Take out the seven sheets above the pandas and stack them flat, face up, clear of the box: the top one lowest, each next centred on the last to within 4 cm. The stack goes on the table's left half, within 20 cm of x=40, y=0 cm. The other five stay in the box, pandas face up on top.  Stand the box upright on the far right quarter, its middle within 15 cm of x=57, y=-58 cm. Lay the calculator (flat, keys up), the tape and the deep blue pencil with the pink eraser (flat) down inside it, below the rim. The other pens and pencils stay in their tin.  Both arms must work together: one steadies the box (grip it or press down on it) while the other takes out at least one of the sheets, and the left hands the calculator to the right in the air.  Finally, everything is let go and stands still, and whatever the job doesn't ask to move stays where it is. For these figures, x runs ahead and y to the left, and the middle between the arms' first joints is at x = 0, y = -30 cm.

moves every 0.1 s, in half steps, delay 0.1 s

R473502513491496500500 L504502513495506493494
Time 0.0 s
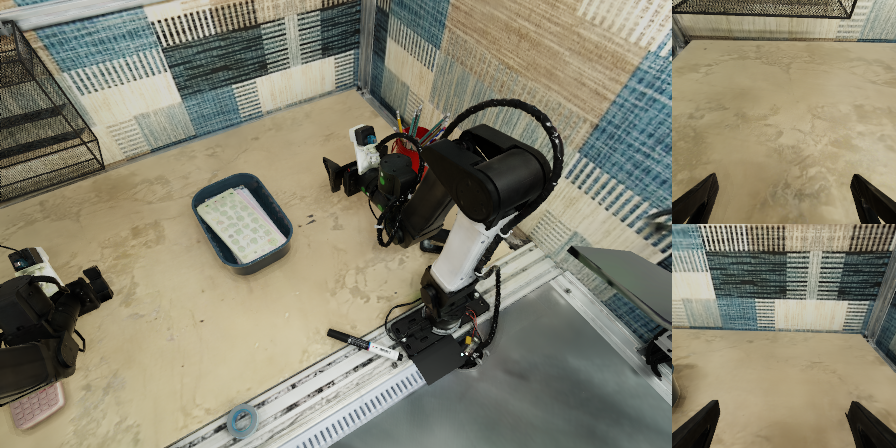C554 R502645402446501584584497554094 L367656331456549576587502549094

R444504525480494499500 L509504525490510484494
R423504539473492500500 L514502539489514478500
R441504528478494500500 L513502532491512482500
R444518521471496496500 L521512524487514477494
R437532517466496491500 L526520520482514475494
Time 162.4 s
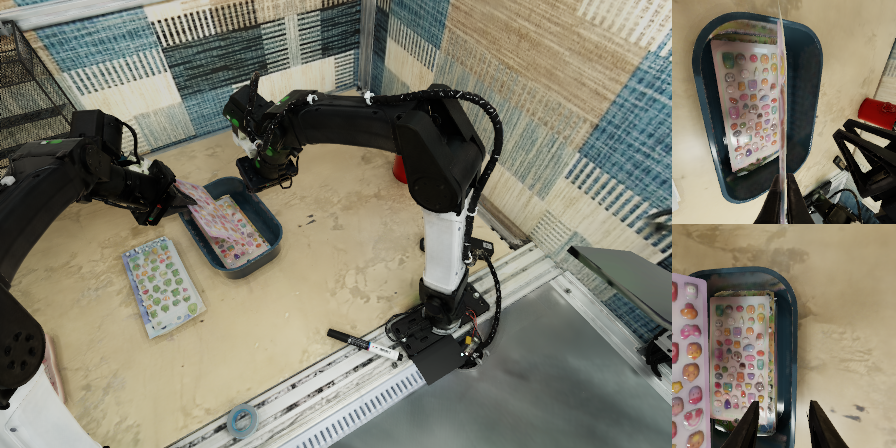C554 R458649375457587525575519564037 L423637360549580536563440549004

R498506499 L453480421520514470496
R474506484503500495500 L453476430527514469496
R451508468504500493500 L454472433532516469496
R433508456505502491500 L458468433534516470496
R429514445506504489494 L462480435535516468496
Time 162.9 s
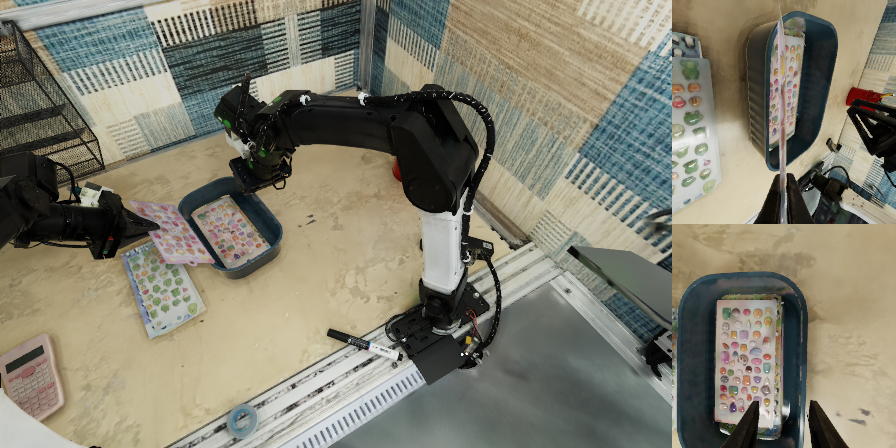C554 R453648373457586526574517566037 L410640348560569540553428544004

R436516449505508487494 L466492431533516467496
R443516457506510485500 L471500431531516467496
R444518460507510486500 L480522442528516467496
R447520459508510484500 L492548455525514466496
R451524459507510483500 L502560461521514468496
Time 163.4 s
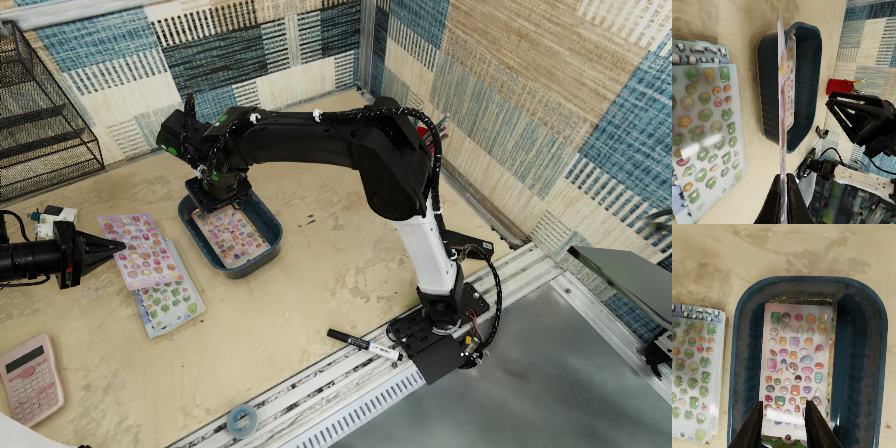C554 R435649362460587529573511568032 L397645338571551548543414528004

R470522471506510485500 L509538469518510473496
R488532480504512488493 L509522478516506481496
R499540488504512488493 L509512482514502487497
R496542491502510492500 L508518484507500486496
R490542488502506492500 L506522485505500487497
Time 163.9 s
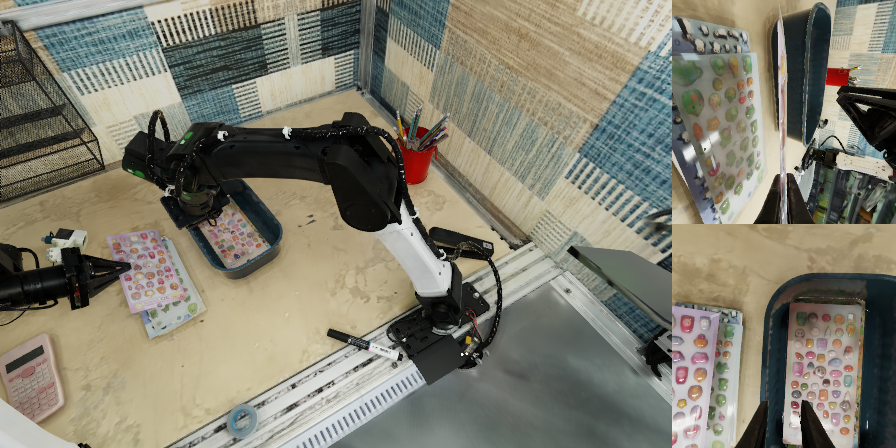C554 R430652357465588532574506566025 L397654335577544547539410521004

R489536487501506494500 L505520487505498487496
R487528491502506496500 L506512488504498488497
R489524492504506497500 L506508488504498488496
R490524493504506497500 L506506489504498488496
R489524492 L505508487502498488496
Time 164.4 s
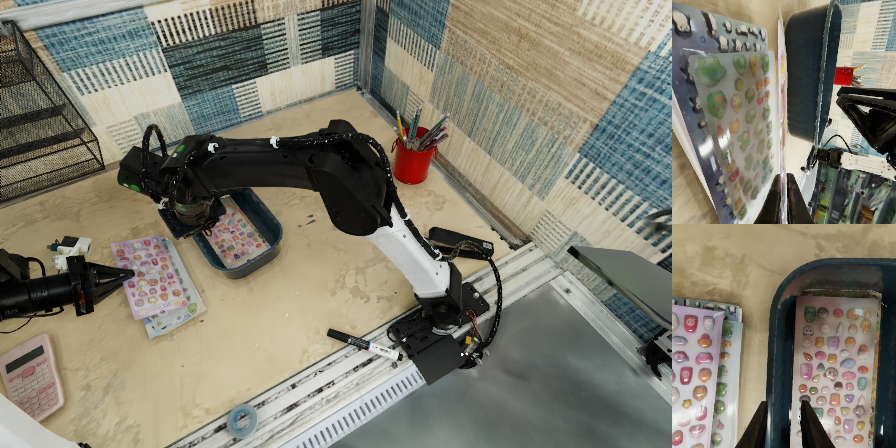C554 R428656355467589532575504566025 L396659335577544547539410520004

R488524494 L506508488502498488496
R489520494 L508502489502498488496
R492516498 L510496489502498488496
R494512499 L511492488502496488496
R494510499 L511492488500496487497
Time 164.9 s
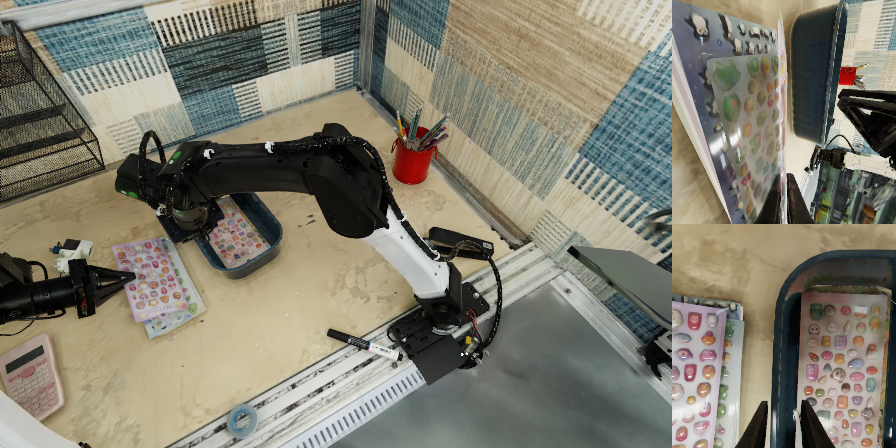C554 R427658354467589532575504566025 L396661335577544547539410519004

R496512500 L511492488500496487496
R496512500 L510488489500496487496
R496512498 L507488490499498488496
R498508499 L506488492500498491496
L505490496
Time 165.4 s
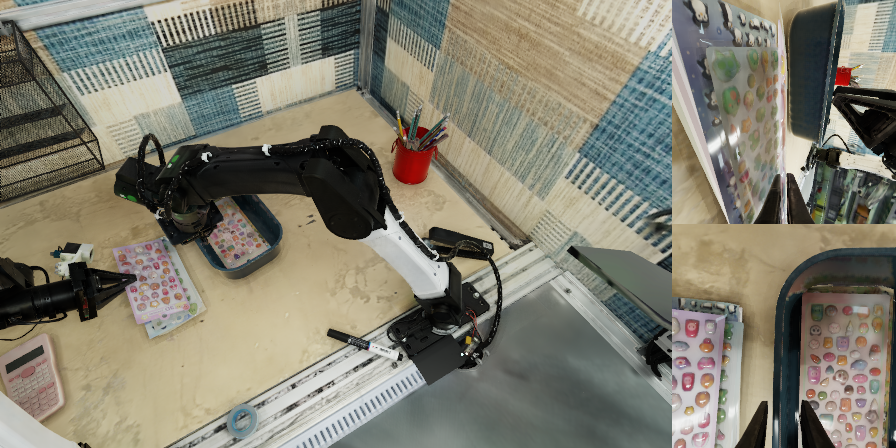C554 R426660354468589533576503565025 L397661334578540548535408519004

L504494497
L504496497
L501498498
hold
hold
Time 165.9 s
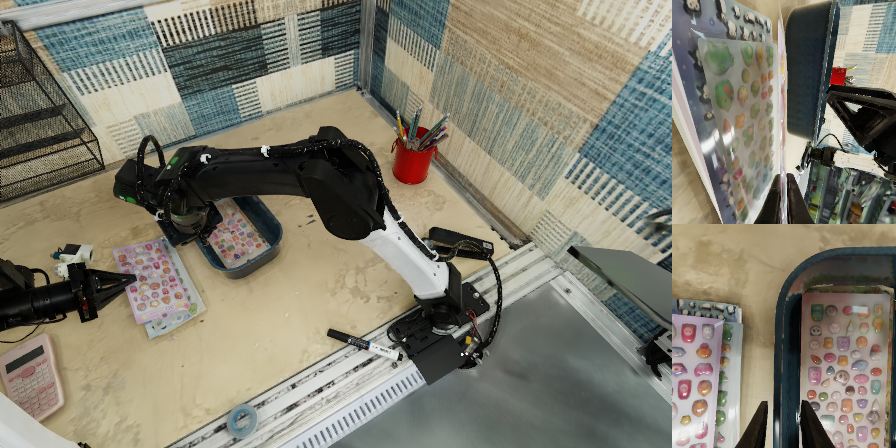C554 R426660354468589534576503564025 L397661333579538548533408520004

hold
hold
R496528498 L500506500
R490556497 L500512500
R491564495 L500514500
R500568496 L500514504499500506514
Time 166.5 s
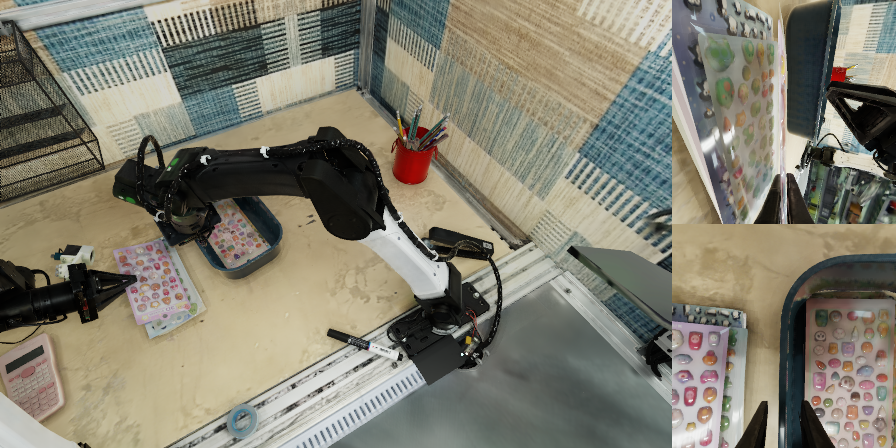C554 R424663354466588534576504564025 L398661333579538548532408520004

R505556494 L503514508497500510506
R505542496 L504514509494500512512
R507538495 L504512509492500516505
R507534495 L507510513492502520515
R510532494 L507510513492502520510
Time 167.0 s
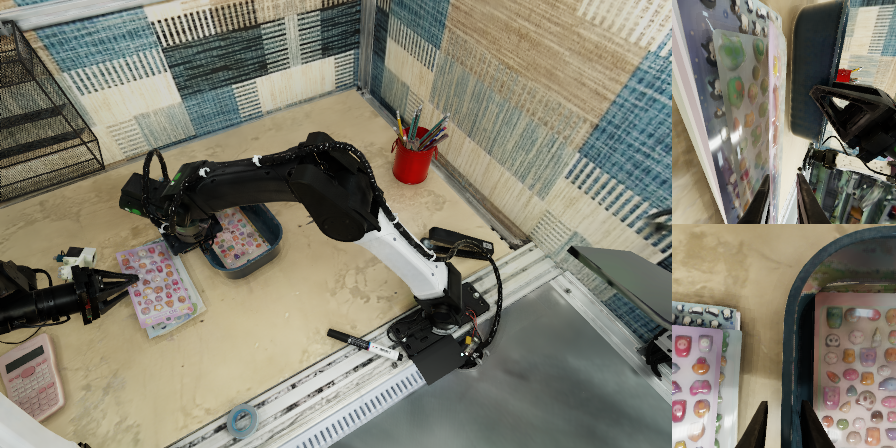C554 R424668354466588534576504564025 L398662333577542548535409523023

R510526494 L503512511493502517505
R512524495 L499512506495500513500
R513524493498502495500 L486512497496500512500
R514524494498502495500 L476508490497500510500
R513522493498500495500 L471506487500500509500
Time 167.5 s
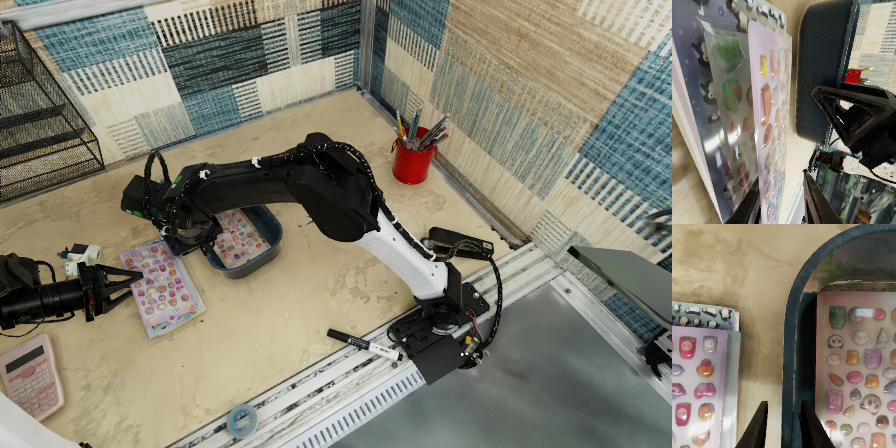C554 R424669354466588534577504564025 L399663334576546546538411525028

R508514497 L468504488500502509500
R503504499 L472506490500502509500
L477510492498504508500
L480516490495504506500
L479518489495504506500
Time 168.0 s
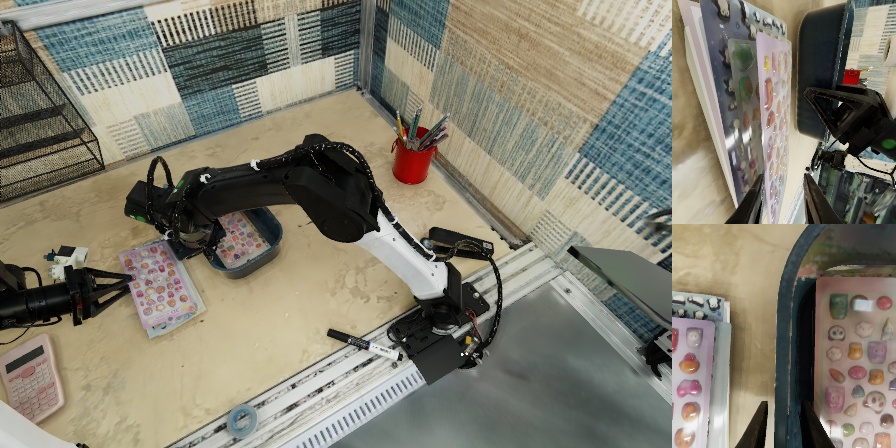C554 R425671354468588534577503564025 L395661331575546548540411523028

L480518490495504504500
L484518492494502503500
L491518495494504503500
L495518497494504503500
L494518499494502503500
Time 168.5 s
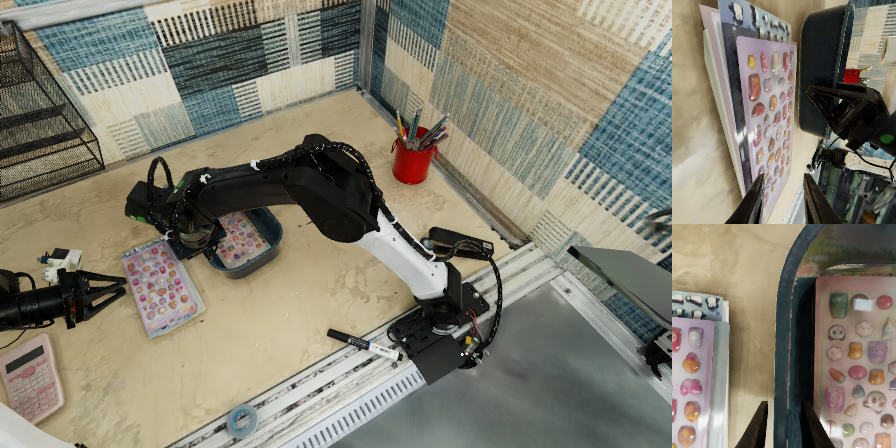C554 R425672354468589534577503564025 L393661330575546547540411523028

L494518499493502505500
L494518499493502505500
L494516499495502504500
L496510500
L498506499
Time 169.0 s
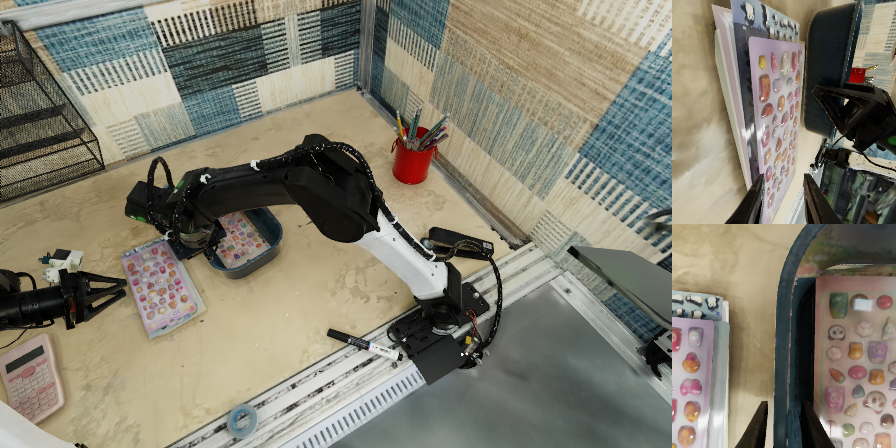C554 R425672354468589534577503564025 L392664330575548545542412525028

hold
hold
hold
hold
R500498500500500500540
R500500500500500500540
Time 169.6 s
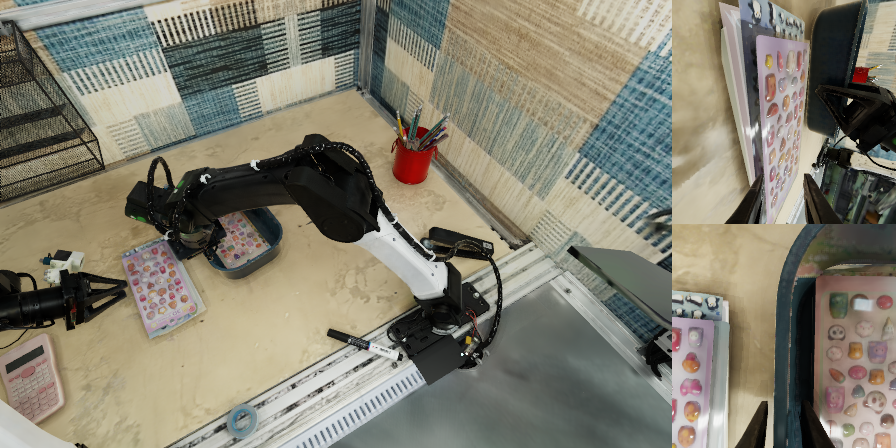C554 R425672354468589534577503564034 L392664330575549545542413525028

R500498500500500500538
R500500500500500500518
R500500500500500500509
hold
hold
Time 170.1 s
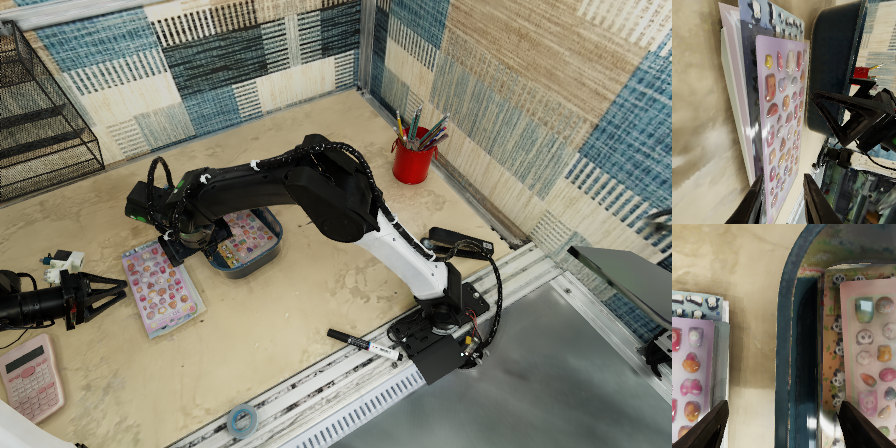C554 R425672353468589534577503564081 L392664330575549545542413525028

hold
R500470500500500500486
R500440500500500500486
R497440501500500500493
R493416501501500503484
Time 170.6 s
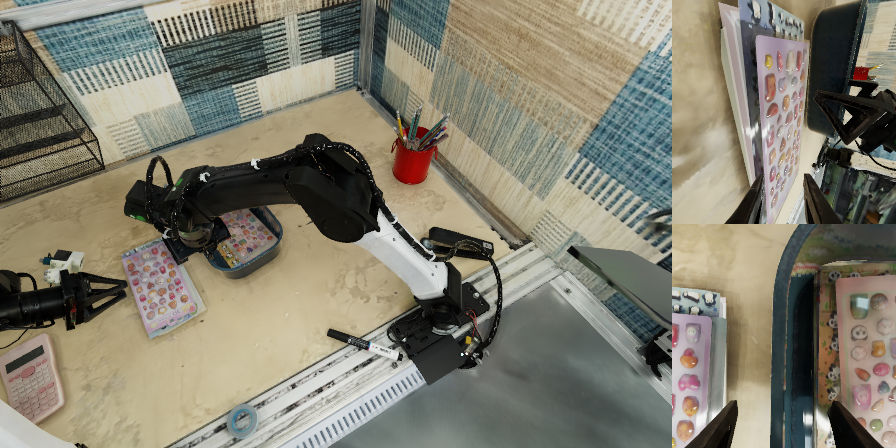C554 R426670353469589533577502564068 L392664330575549545542413525028

R498406499501500503484
R524398515499500502485 L510460512494498508500
R548396529498500504493 L520422522489494517500
R573422542495500504491 L531400532486492522500
R581440553494500511494 L540394541486494527500
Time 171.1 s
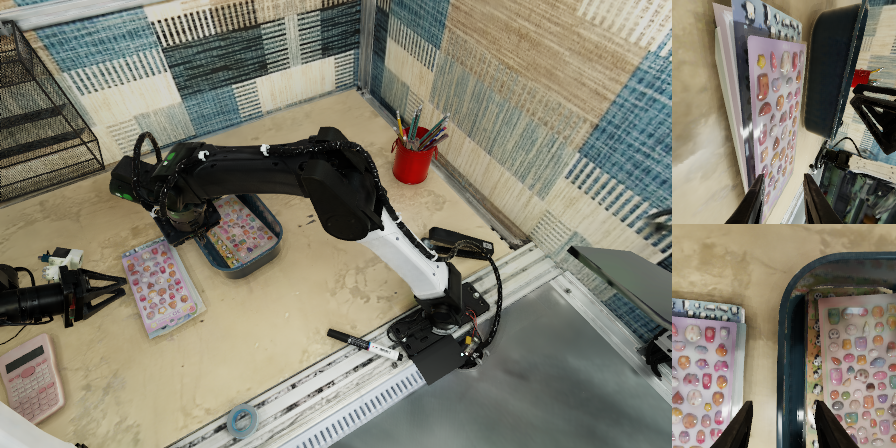C554 R429655356468589533577504564044 L394657332572554544546416528028

R575464550494498511500 L536416539484492523500
R559476547494496515500 L543456543478488520500
R549478544495494518500 L550480546476486519500
R543474538494492520500 L553486550480486521500
R541470542496492521500 L551486558486486522506
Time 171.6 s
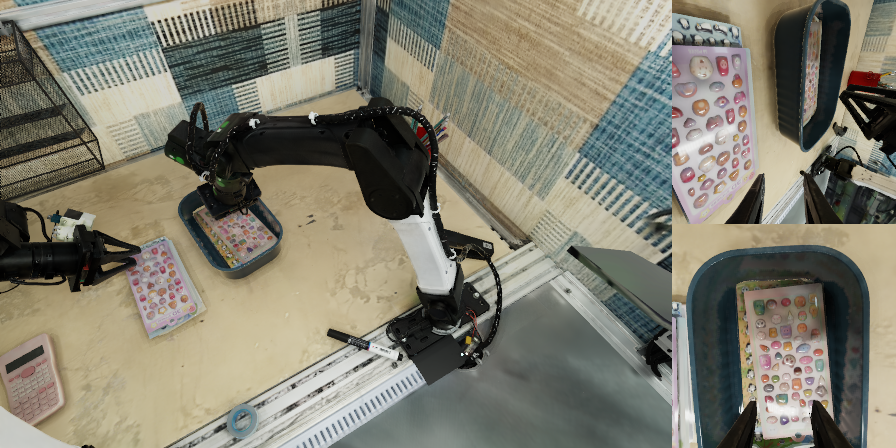C554 R447655366469591529579508561041 L406647340565566537554425537028

R544472545497492523500 L547486565493484521506
R545478544498492521500 L545488566496486521500
R531504532499492520500 L547494570501486516500
R510524521501492516500 L546502571502488513500
R496536512502490514500 L544512568503488508500
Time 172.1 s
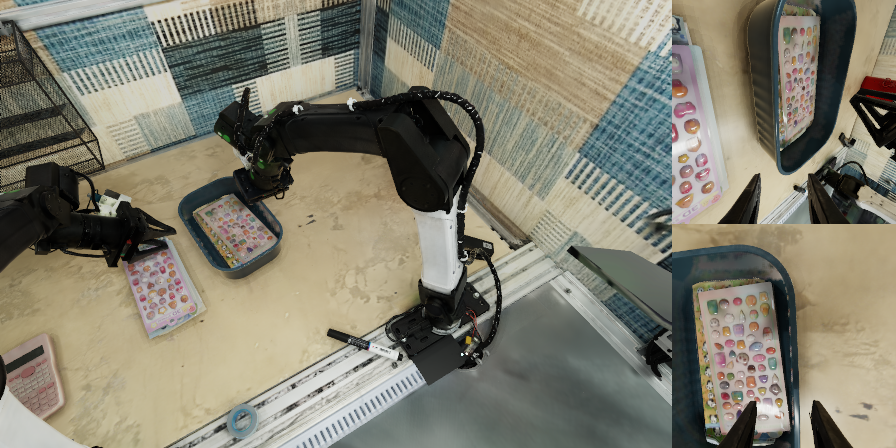C554 R459658374464590526579514560041 L418646350559573536560431542033

R487520507502492514500 L529516553501490507500
R481516510504494513500 L521514547502490505500
R478516511504496513500 L518510543504492505500
R484522510503496511500 L521510542506492505500
R487526507503496508500 L523510539506494505500
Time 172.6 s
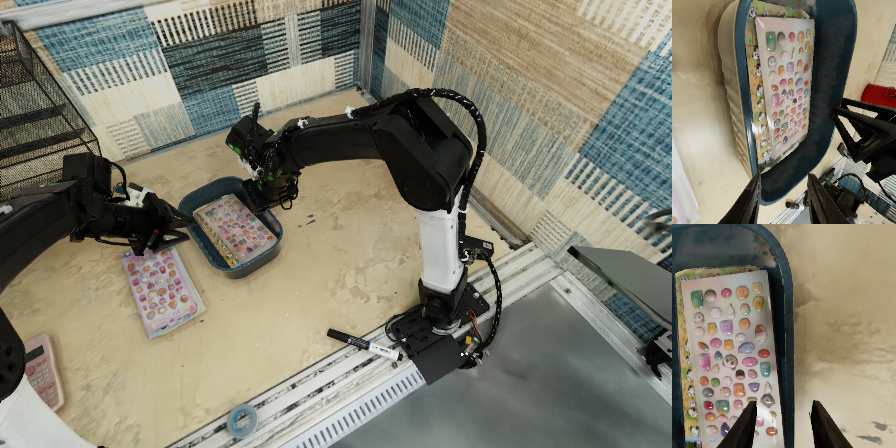C554 R458664373460588525576517562041 L424650356557574535559433544033

R487524507502498505500 L518508534506494505500
R487520507502498505500 L513506532506494505500
R487518507502498505500 L511506531506494505500
R490518506 L511504531506496505500
R492518507 L512504529506496505500
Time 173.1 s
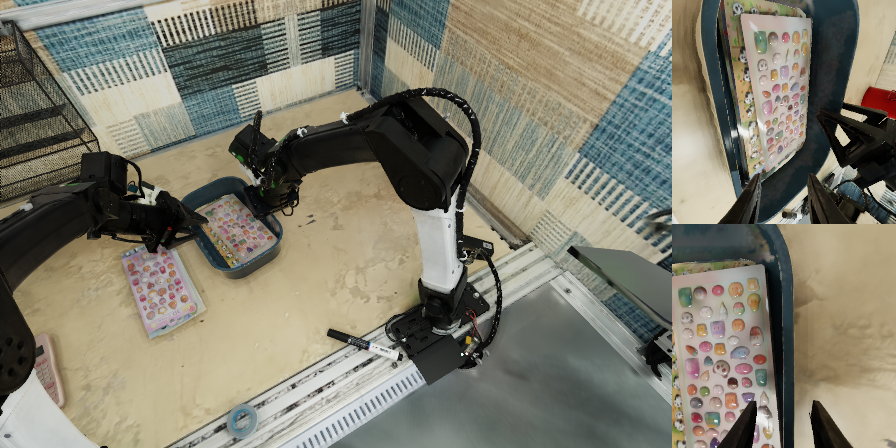C554 R458668374459588526576517563041 L427652358557574536559433545033

R492516507 L510504528506496505500
R493510505 L508500524506496505500
R491506504 L504498522505496503500
R493504505 L501496521505496503500
R493504505 L501496519507496504500
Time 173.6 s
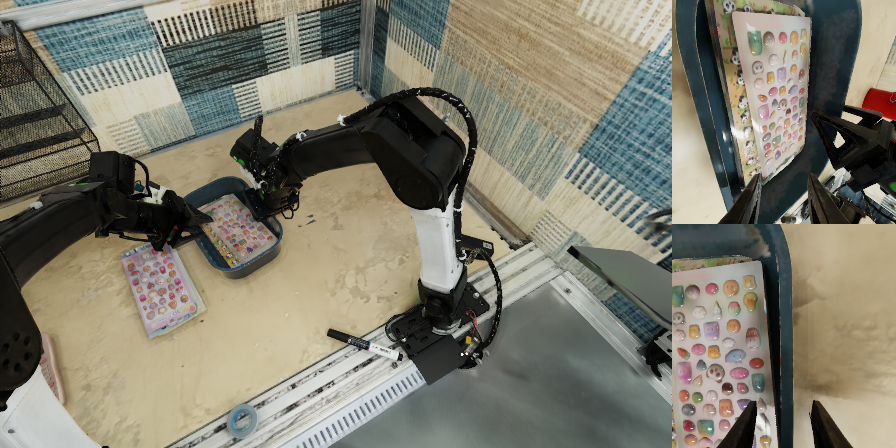C554 R457670374459587526576517563041 L429653360557574536559433545033

R495504504 L501496516507498504500
R494504503 L501496516507498504500
R496504503 L502498514504498505500
L502498510
L501498507
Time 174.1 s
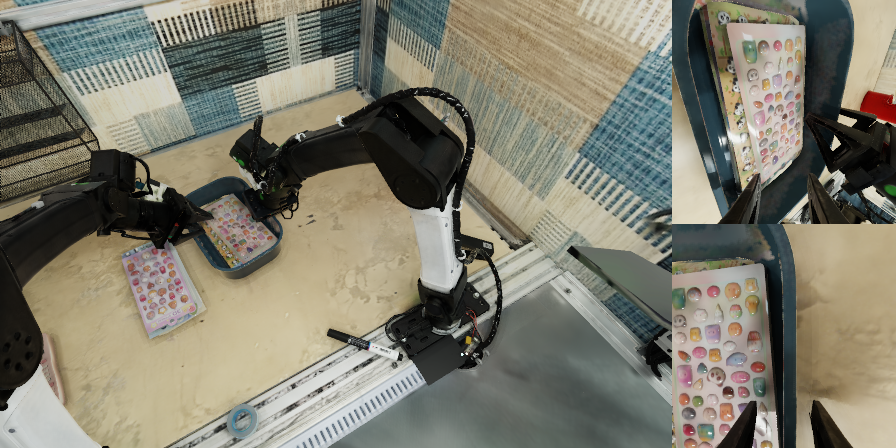C554 R457670374458587526575518563041 L429652361555574538560433544033

hold
hold
hold
hold
hold
R505500503 L509512505497500501512
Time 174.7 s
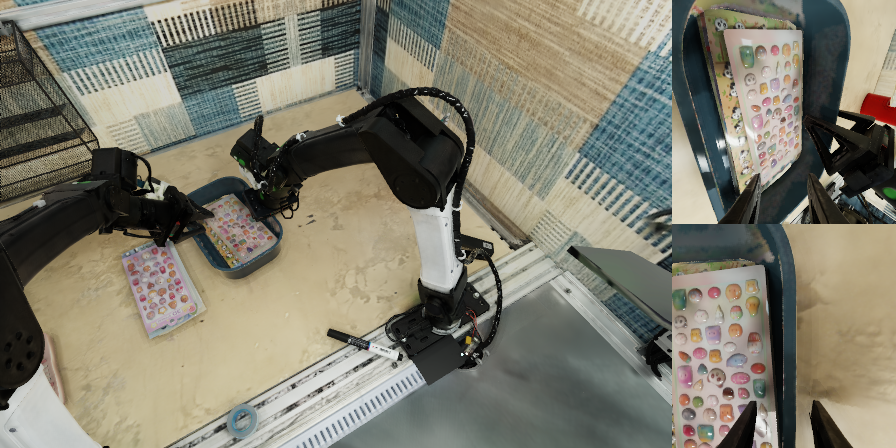C554 R456670374457587526575518563041 L429652362554574538560433544033

R508502506 L515520510495500504512
R508502506 L515520510495500504506
R503506506 L517520511495500504509
R499508502 L512516511497498505509
R497512501 L510514512497498505505
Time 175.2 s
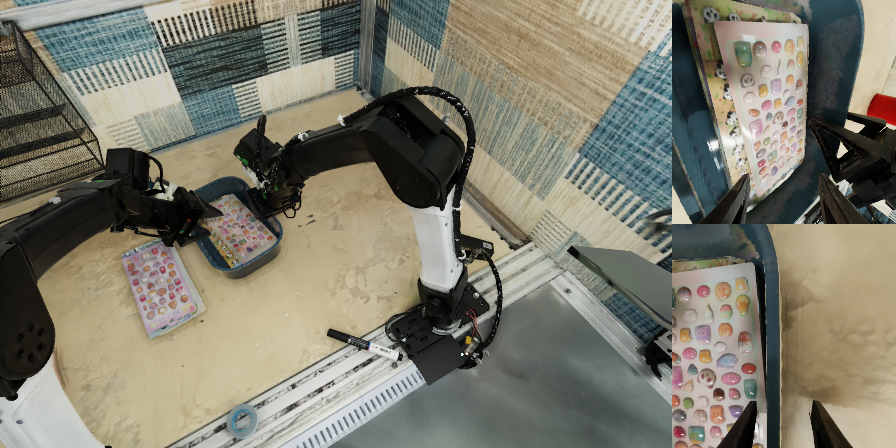C554 R458671375458587526575518563041 L432656364553577536562436546053

R498512499 L511514510
R497514501 L506508505
R497514501 L501504503
R497516501
R498516499
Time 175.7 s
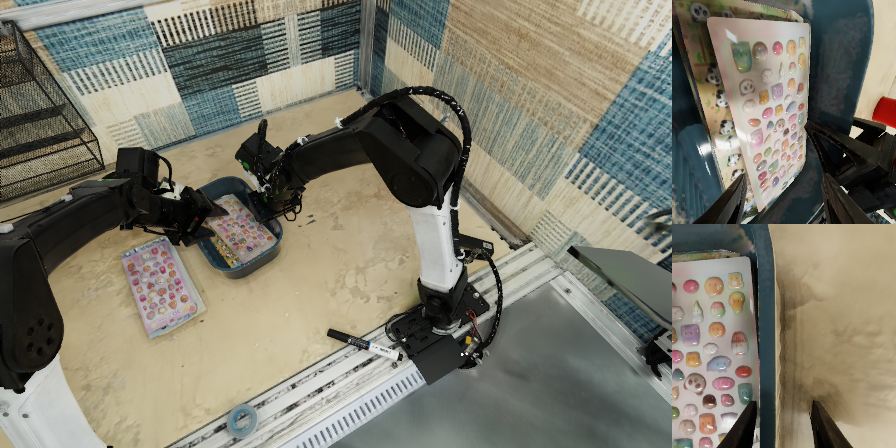C554 R457674375457587526575518563041 L433657365552578535563437546053

R501514498
R502510496
R504508497
R504508497
R504508497
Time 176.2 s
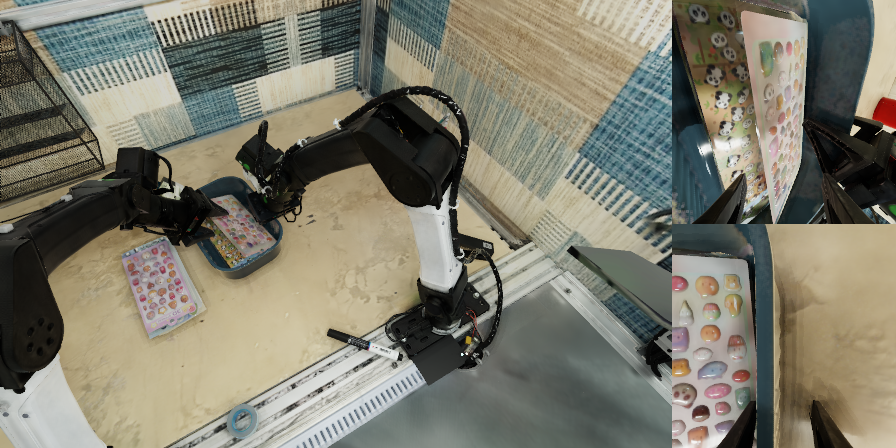C554 R457674376457586526575518563041 L433658365551578536563438547053

R502508496
R504506497
R504504497
hold
hold
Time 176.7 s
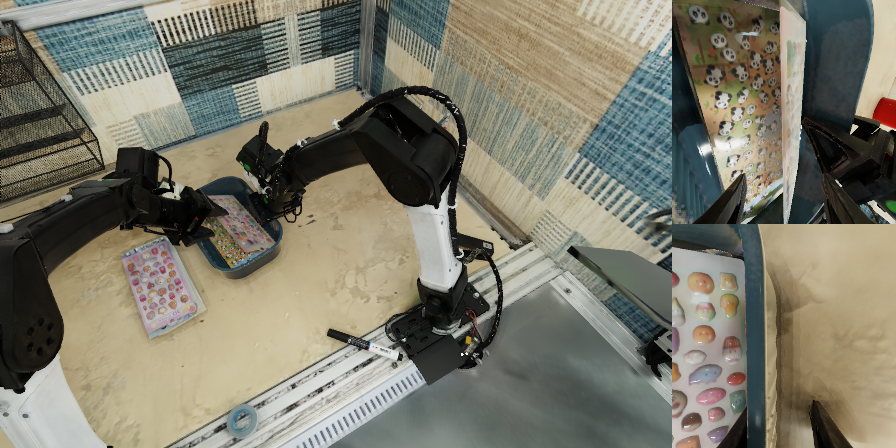C554 R457675376457587526576518563041 L433657365551578536563438547053

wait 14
L509508505501500498492
L515516510505500494492
L523526516507500490486
L528534515506502488490
L524532501501502489495
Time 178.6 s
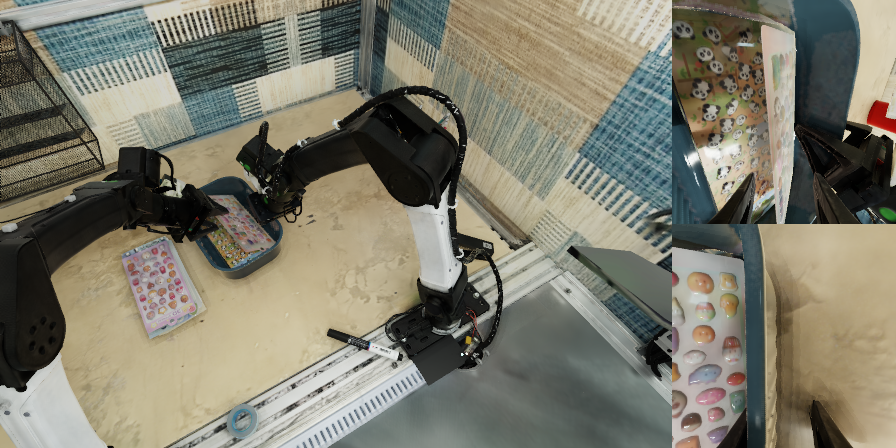C554 R457675376457587526576518563041 L434659369552575540561434544037

L517520493500502491500
R497500489498500499479 L510508489498502495500
R491500482498500499479 L510506489498502495500
R489498483500500500469 L508504489498504495500
R491498486500500500479 L508506489498504495500
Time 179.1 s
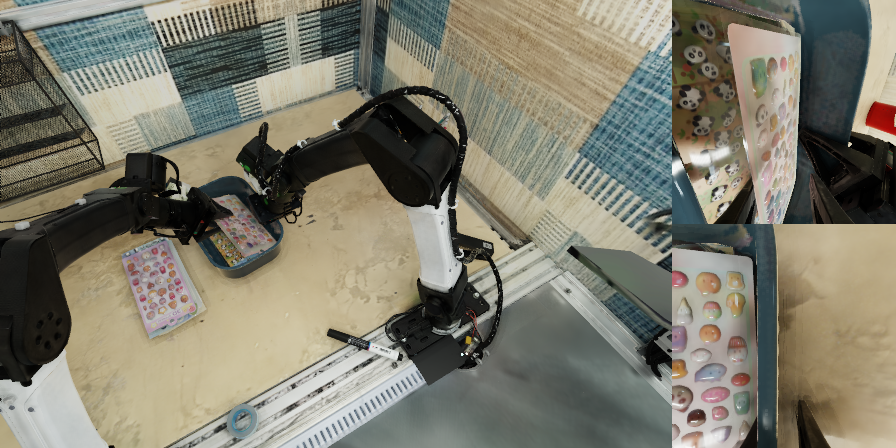C554 R457675375457587526575519563015 L435660369553574540560433544036

R494504490498502499491 L508506489497504496500
R500514496 L506506488
R500514496 L505504491
R500512496 L504502493
R499512497 L502494496
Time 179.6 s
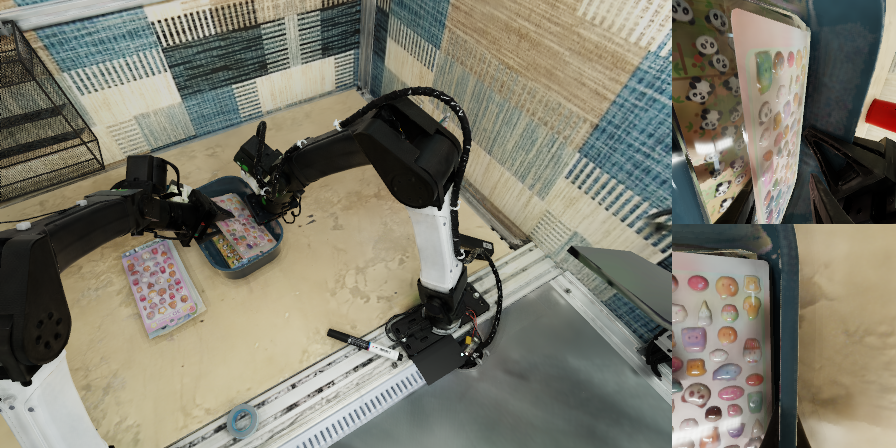C554 R456674374456586525575520564004 L436661368555574539559432544036

R500512496 L501488498
R499512497 L504480500500500500486
R499512497 L509470505500500500486
R500512496 L508468506502500501470
R500512496 L507468508503500499477
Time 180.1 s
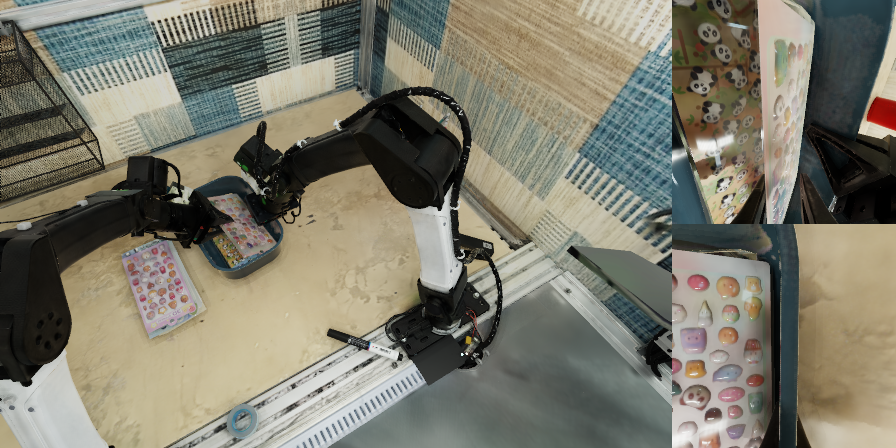C554 R456674374456586526575520563004 L437661367556574537559433544008

R499512497 L502466510504498500493
R499512497 L491484500495496504500
R499512497 L482456495498496504500
R497512496 L473426491500496504500
R497512496 L466406487502496505496
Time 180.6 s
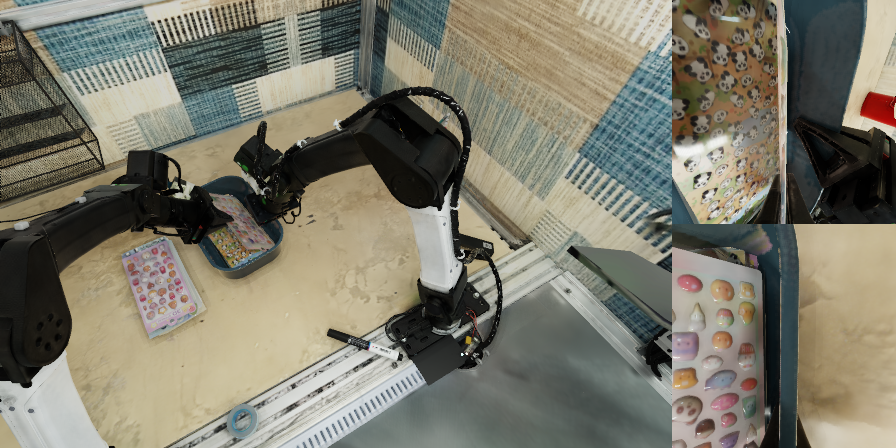C554 R456674374456586526575520563004 L438658367558573536559432544004

R499512497 L460388481504496505496
R499512497 L452382480507496504496
R497512496 L453390473505498503496
R497512496 L447412459505500498496
R499512497 L440432446508502493496
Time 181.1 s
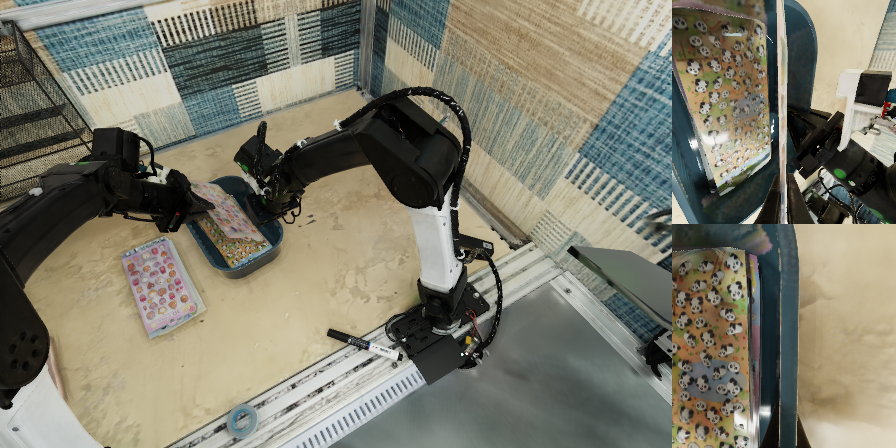C554 R456674374456586526575520563004 L431641364556573539559432544004

R499512497 L437448440509504491496
R499512497 L436464433511504488496
R499512497 L441474431514508482496
R497512496 L447480432516510481497
R499512497 L446480436520510479496
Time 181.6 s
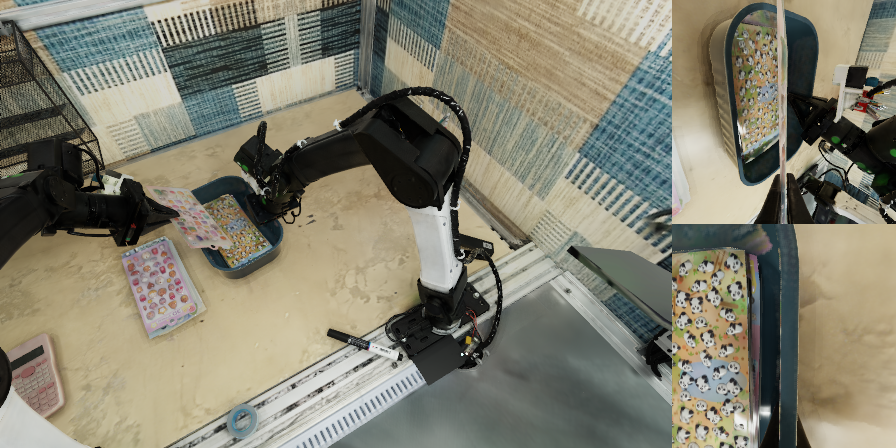C554 R456674374456586526575520563004 L418638353561567542553426542004

R499512497 L447478437523510478496
R499512497 L450476436523512478496
R499512497 L452486437524512479496
R497512496 L456496437524512479496
R499512497 L463510438521512477496
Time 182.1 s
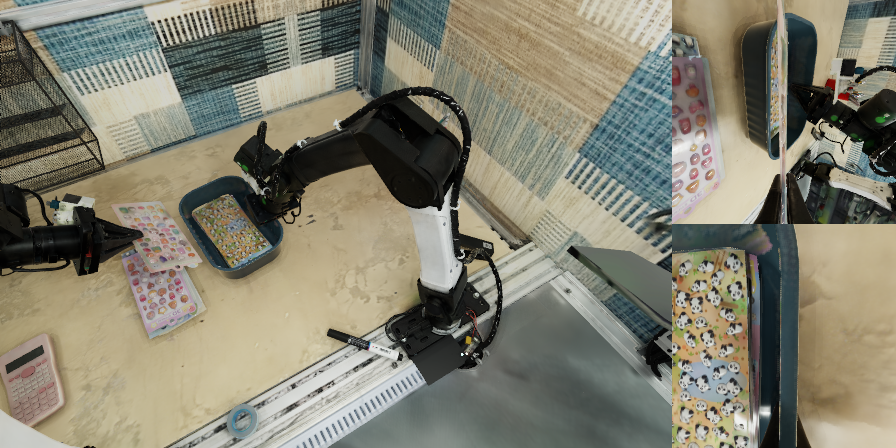C554 R456674374456586526575520563004 L404639342570553548544415530004

R499512497 L470536449517512475497
R499512497 L480556460515510476497
R499512497 L488562467514510478496
R499512497 L494538477511506483497
R499512497 L496524487511504488497
